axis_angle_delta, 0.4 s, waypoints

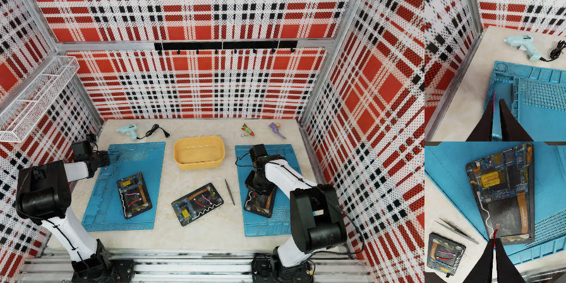R 280 -247 67, 13 2 -99, -53 -84 -9, 2. L 456 444 72, 74 18 -65, 23 -97 -1, 9. Camera -135 -86 873, 65 2 -76, 1 -100 -2

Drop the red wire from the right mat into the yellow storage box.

right position: 5.1 4.7 5.3; rotation: -0.21 -0.30 0.93 15.2; gripper: 0.0
left position: -7.7 -5.6 2.5; rotation: -0.27 0.95 0.18 17.2; gripper: 0.9
